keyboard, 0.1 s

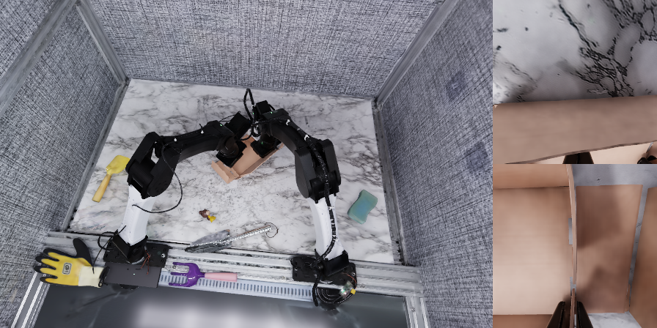R 77 897 517, -9 99 9, 76 1 65, 10. L -26 900 492, 18 97 19, 65 -26 72, 0. Camera 915, 1 89 46, 100 -2 0

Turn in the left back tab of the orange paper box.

R> i1 q1 j1
